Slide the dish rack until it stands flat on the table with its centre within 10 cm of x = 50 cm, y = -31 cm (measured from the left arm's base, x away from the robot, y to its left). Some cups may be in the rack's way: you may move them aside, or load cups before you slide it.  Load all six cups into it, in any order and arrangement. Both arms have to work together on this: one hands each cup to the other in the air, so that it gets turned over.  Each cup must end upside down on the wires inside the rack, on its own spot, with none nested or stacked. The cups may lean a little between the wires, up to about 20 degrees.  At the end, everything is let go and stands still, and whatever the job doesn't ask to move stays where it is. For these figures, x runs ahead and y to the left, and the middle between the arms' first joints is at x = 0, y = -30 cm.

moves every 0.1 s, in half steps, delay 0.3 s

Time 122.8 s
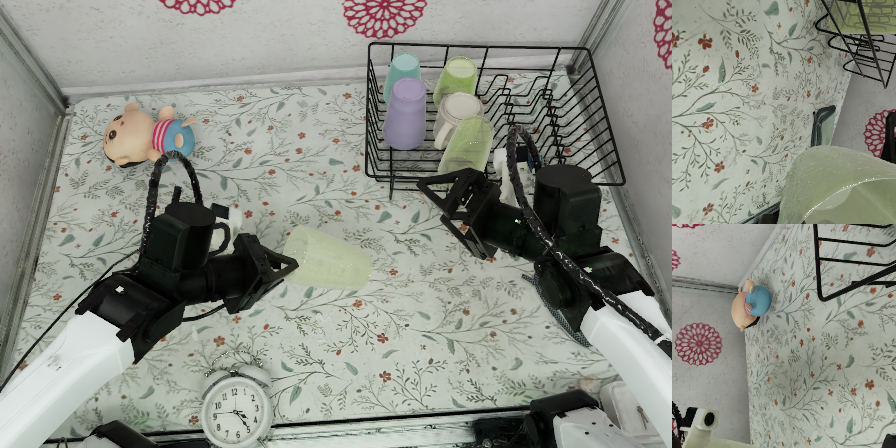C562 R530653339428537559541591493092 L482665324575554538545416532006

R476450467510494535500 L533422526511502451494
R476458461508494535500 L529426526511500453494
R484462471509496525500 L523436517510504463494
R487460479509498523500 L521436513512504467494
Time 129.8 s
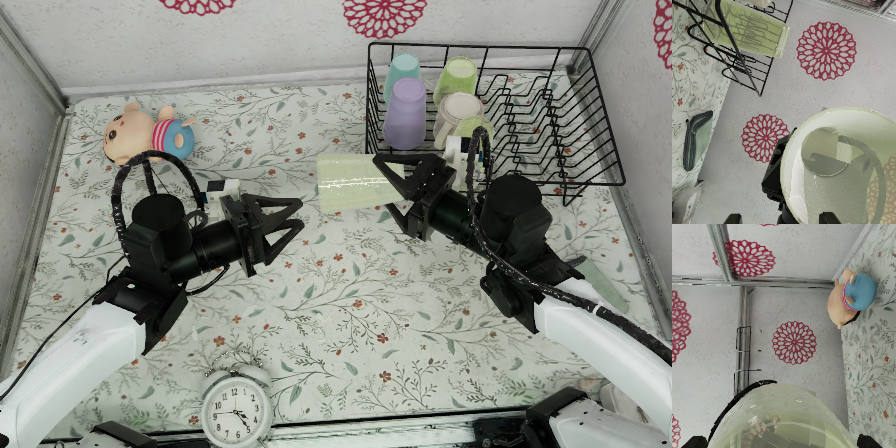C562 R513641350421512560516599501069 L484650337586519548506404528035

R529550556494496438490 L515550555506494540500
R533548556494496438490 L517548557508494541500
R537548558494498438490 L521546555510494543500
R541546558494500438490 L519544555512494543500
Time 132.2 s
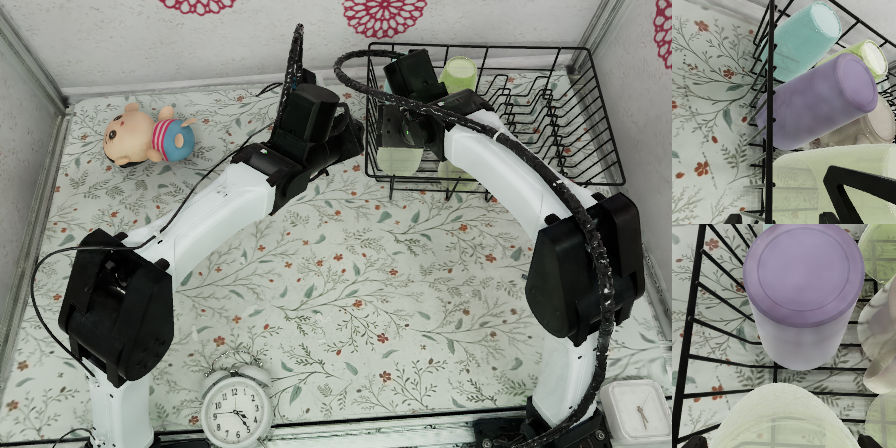C562 R527673389497579562600504499069 L503666384541556571583444496035

R512552495494502492490 L498532508497496514500
R512552493492502492490 L500530508497496514500
R513552491492502492490 L500532508497496514500
R513546491492502492490 L498530506495496512500
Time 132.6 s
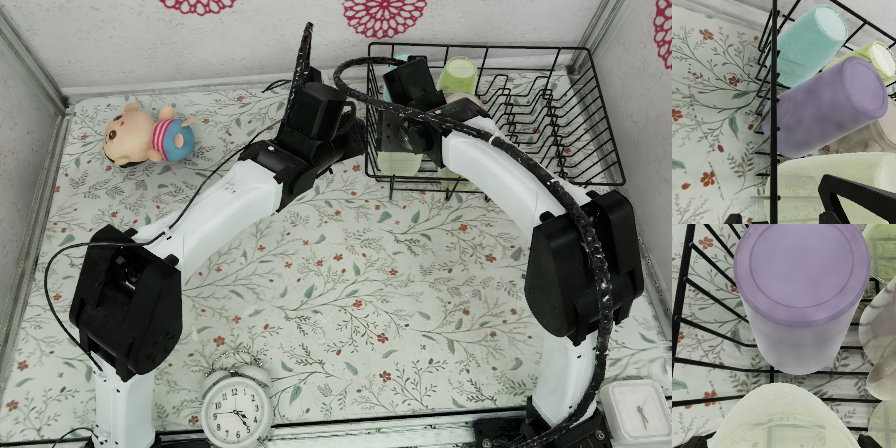C562 R528676390498578563600504499069 L504667386539557573585448495035

R513540491492502492490 L498530502495496510500
R513536491492502492490 L496530500493496510500
R513536489492502492490 L496528500494498508500
R513536489492502492490 L496528500494498508500
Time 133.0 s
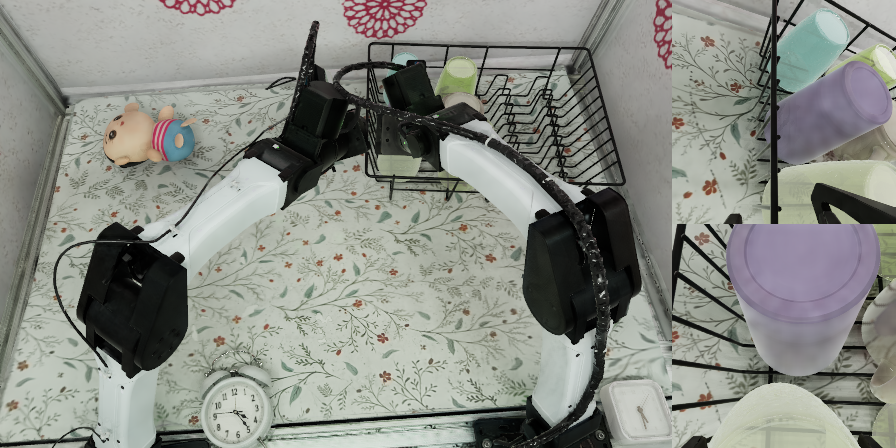C562 R528678390498578563600503499069 L504668387537557573586450495035

R513536489492502492490 L496528498494498508500
R513532489492500492490 L496526498494498506500
R508522492494500494490 L498518498496498504500
R504508494 L498508498
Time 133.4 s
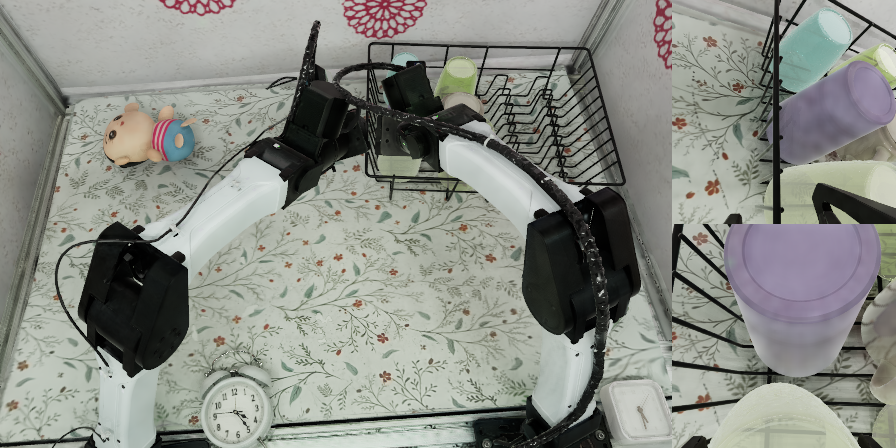C562 R528680390499578562600502498069 L504669387536558573587451496035

R504506496 L500500500
R504504496
R502504496
R502504496
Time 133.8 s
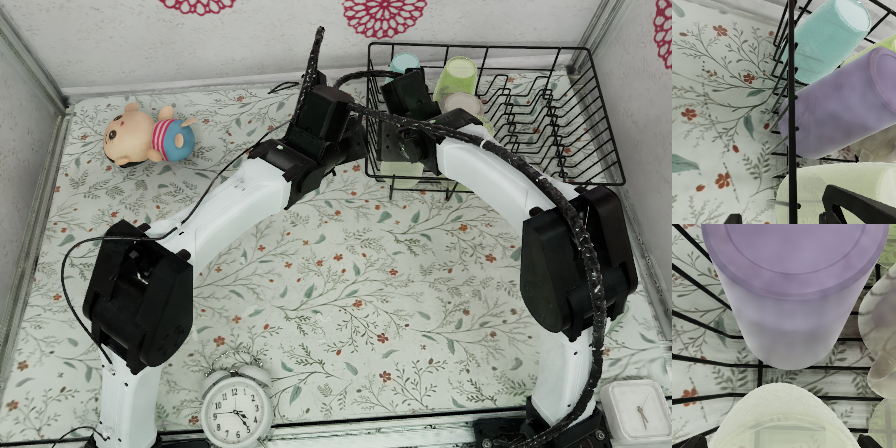C562 R529682390501579561600500498069 L504672387534560572588453497035

R502504496
R502504496
R500504496
R500504496
R502504496
R502504496
R502504496
R500504496
R500504496
R502504496
R502504496
R502504496
R500502496498500500515
R500500496498500500515
R501472488498500500513
R499434488
R496420494508500504500
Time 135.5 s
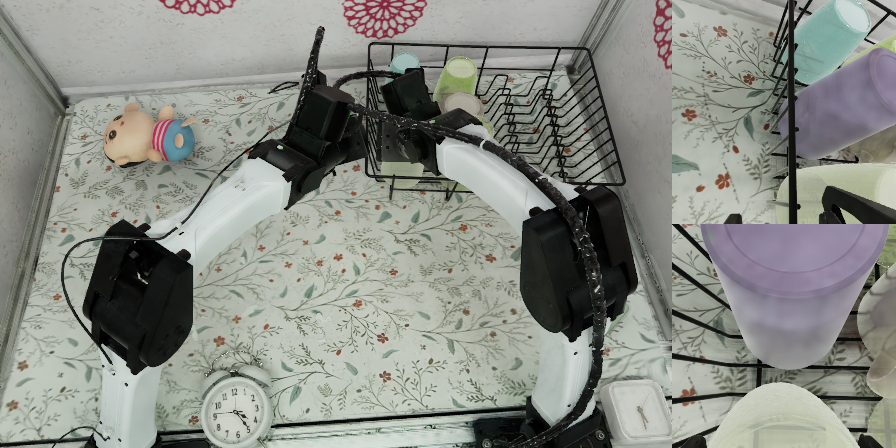C562 R529683388502580560600499498082 L504671387534560572588453497035

R503396486514498507511 L504504506
R509378475520498509511 L509510513
R512376471520498509506 L511512517
R520388457520498509500 L513516521
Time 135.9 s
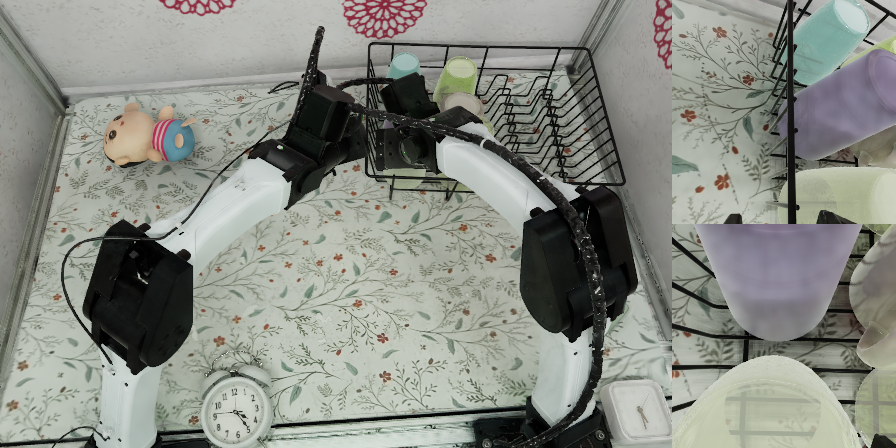C562 R531683385505584554600495499087 L504671387534560572588453497035

R527408449516496507500 L513518519
R531424442512496505500 L513516521
R531424442514496505500 L511516519
R533424442516496507500 L509518519
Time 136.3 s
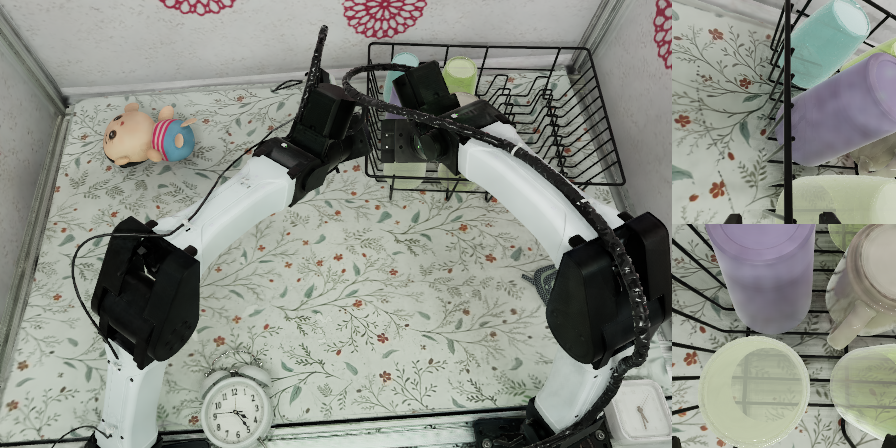C562 R534670377502581559600498499092 L506673390534560573588453497035

R538428438516496507500 L509520519
R528438458514496507500 L505518514
R528440460514496507500 L505518514
R531444454514496507500 L505520514
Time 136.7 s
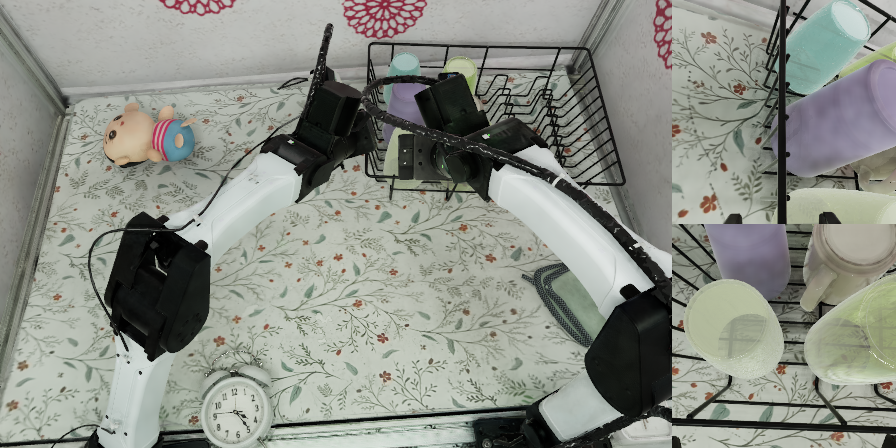C562 R540663366502580560600497500092 L508674393535559573588452497035

R538446440512494507500 L507522516
R529446456512494507500 L503522512
R528446458514494509500 L501524512
R533456454512494507500 L503524514
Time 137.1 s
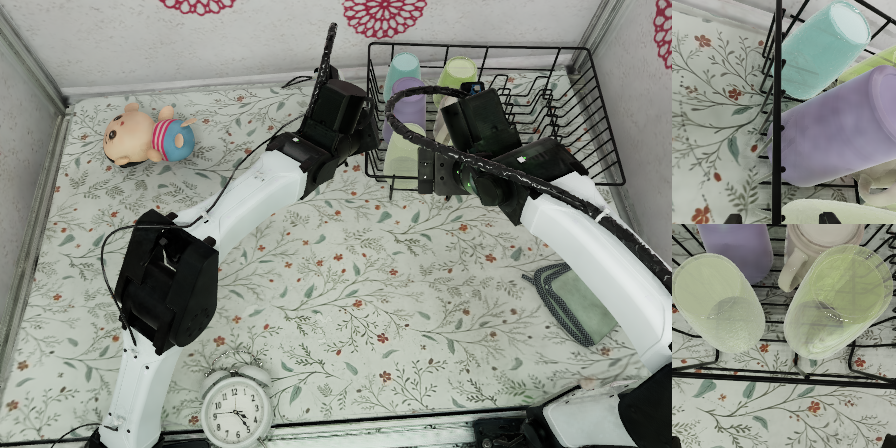C562 R546658357502579561600497501092 L509675395535558573588452496035

R543460440510494507500 L505524516
R530458458512494507500 L503524510496500504500
R530458460514494507500 L502526508494500504500
R535468456512492507500 L501528510494500504500
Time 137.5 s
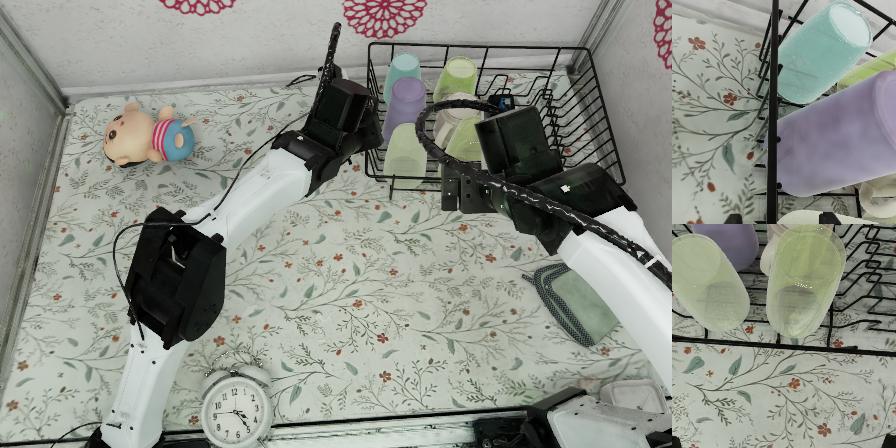C562 R553654348501578563600497502092 L511677398535558574587452496035

R545474449510492507500 L503526516496500504500
R532470462512492507500 L501526510494500504500
R524470471512490507500 L500528508494500504500
R517480479510490507500 L498526506494500504500
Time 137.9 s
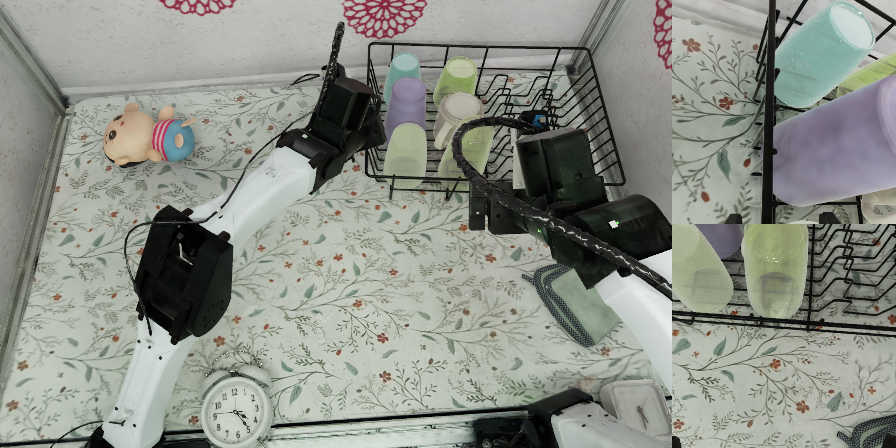C562 R561652340501576565600498501092 L512678400535557574587451496035

R521486481508490504500 L500522506494500504500
R515482483510490505500 L500522506494500504500
R509476488512490505500 L500522504494502504500
R504476494512490505500 L498522502494500504500
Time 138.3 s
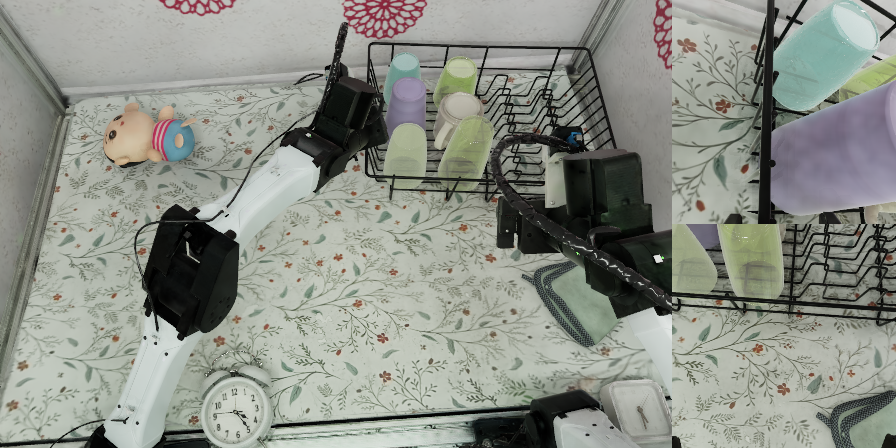C562 R567651334500576565600498501092 L513680401535558574587452496035

R502478496512492507500 L498522500494502504500
R502478498512492507500 L496522500494502504500
R502478498514492505500 L498520502496502504500
R502476498514492505500 L498520502496502504500
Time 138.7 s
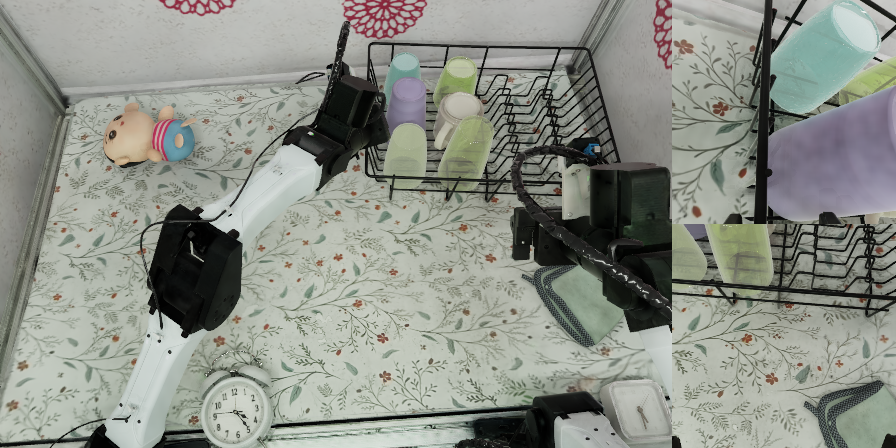C562 R571651331500576565600498502092 L514680402535558574588452496035

R498476502514492505500 L498520502496500504500
R494474506514492505500 L496518502496500504500
R491476510512494505500 L496516500
R491474510512494505500 L496514500
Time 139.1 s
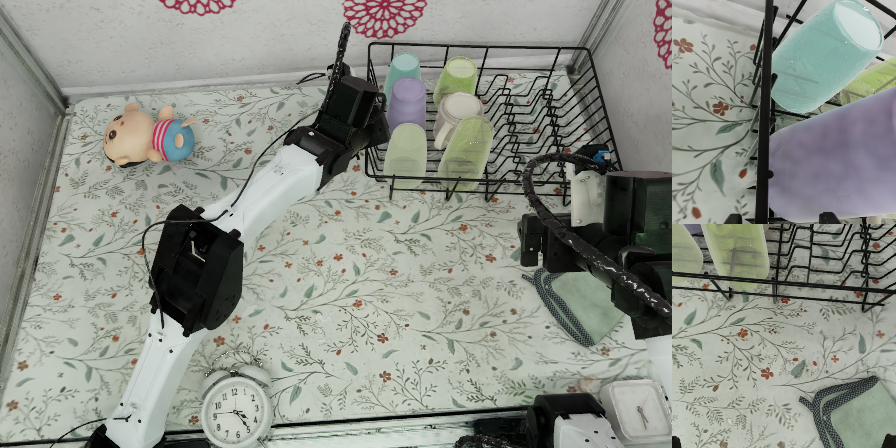C562 R573651329500575566600498503092 L514681402535558573588452496035

R491474510512496505500 L496516500
R491472510514496505500 L496514500
R493474510514496505500 L496512500
R495476512512498503500 L496508500
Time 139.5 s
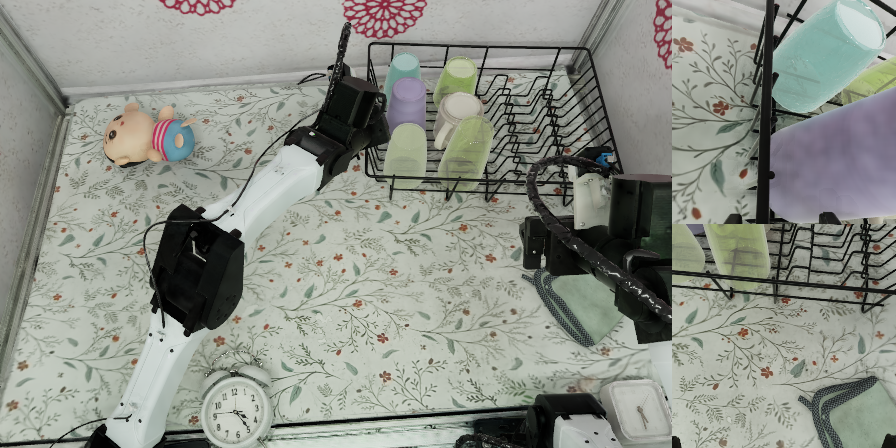C562 R573651329498575566600499504092 L514682402535558573588452496035

R497480512510498503500
R497486510506498500500
R498488506 L498498502
R500490504
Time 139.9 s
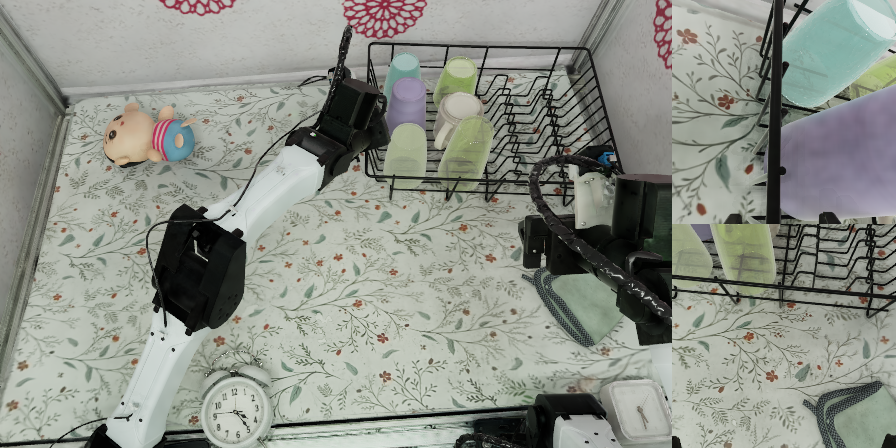C562 R572650329496573568600500505092 L514684402534560572588453497035

R500492502
R500494502
hold
hold
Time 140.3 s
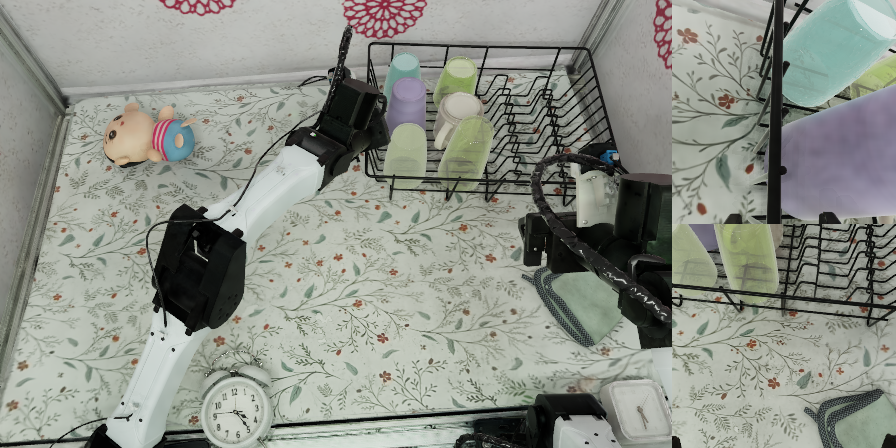C562 R572648330496571570600500506092 L514684402534560572588453497035

hold
hold
hold
hold
hold
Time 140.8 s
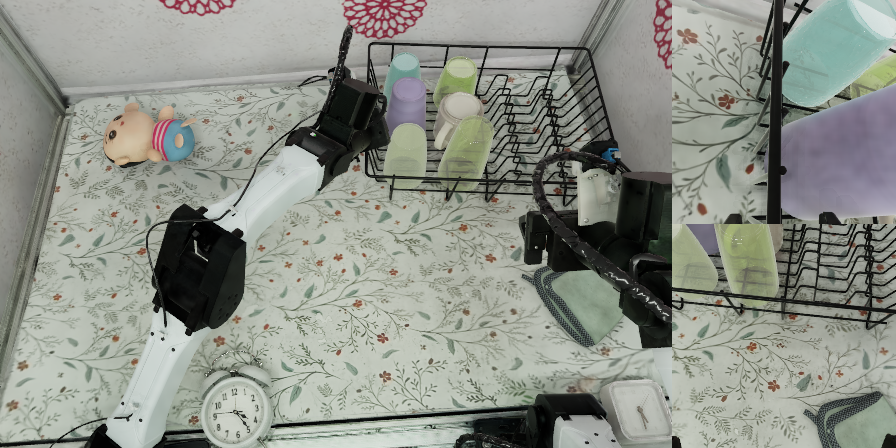C562 R572648330496571570600500506092 L514684402534560572588453497035

hold
L500498500500502500464
L500498500500502500464
L500498500500500500485
L502496502500498494492
L502496502498498494492
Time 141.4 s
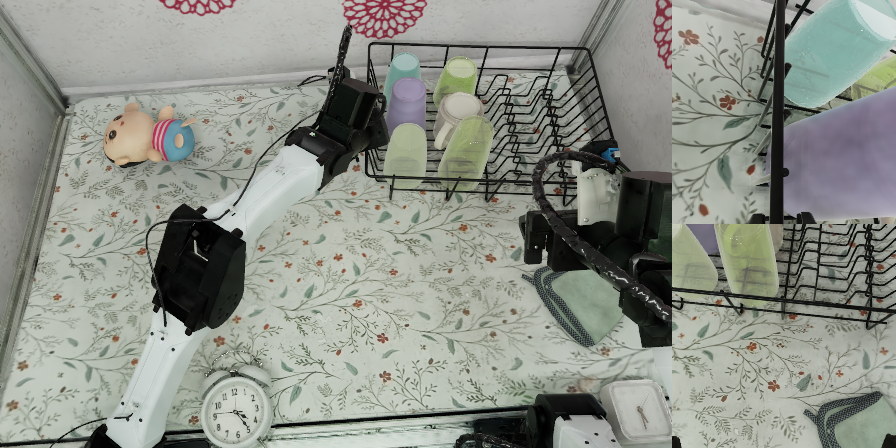C562 R572648330496571570600500506092 L513684402533561572590456496009

L502496502498498494492
L496494498498498494492
L488494495500496494492
L475494491500494494492
L463494486498494494492
L445494481498492496492
L431494478496490496492
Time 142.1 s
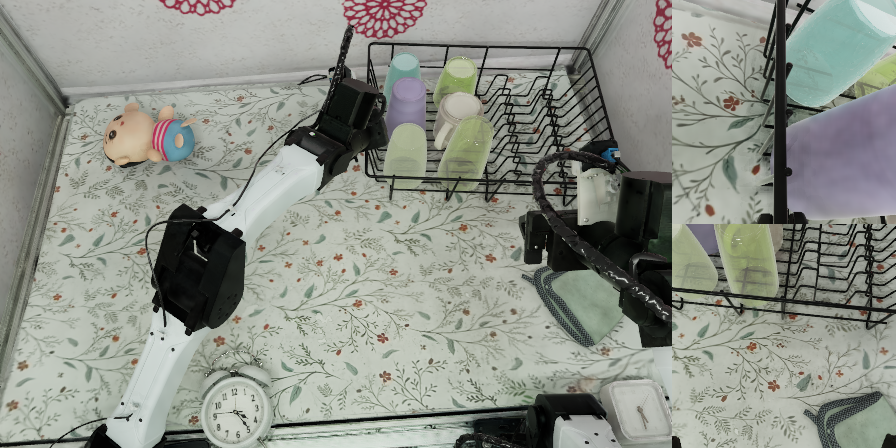C562 R572648330496571570600500506092 L512684401533560573590456496009

L411494473496488496492
L400494470494486496492
L392492470496484494492
L390492470496484494492
